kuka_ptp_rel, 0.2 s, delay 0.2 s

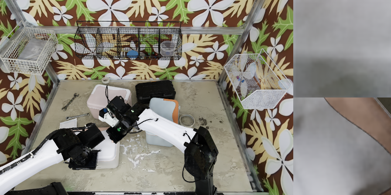R joints 51 109 97 -53 -21 5, 229 97 169, -5 53 -84, 77 -51 -37, 0. L joints -47 67 56 -78 0 -50, 119 182 133, 0 0 -100, 4 -100 0, 42. Camera -106 -59 876, 63 0 -78, 0 -100 0

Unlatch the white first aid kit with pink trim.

R: PTP_REL {A1 0.08, A2 -0.10, A3 -0.12, A4 0.23, A5 0.21, A6 -0.01}
L: PTP_REL {A1 0.25, A2 -0.34, A3 -0.10, A4 0.30, A5 -0.07, A6 0.19}
L: GRIP(29.7)
